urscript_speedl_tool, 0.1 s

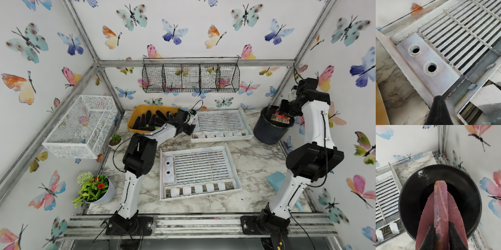R 525 547 546, 23 82 53, 93 -2 -37, 17. L 22 730 581, 44 71 56, 79 0 -61, 0. Camera 802, 0 77 63, 100 0 0

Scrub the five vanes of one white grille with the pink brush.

speedl(in_tool([-0.046, -0.005, 0.142, 0.00, -0.25, -0.02]), a=5) # right
rq_move(255) # right
speedl(in_tool([0.000, 0.000, 0.000, 0.00, 0.00, 0.00]), a=5) # left
rq_move(255) # left
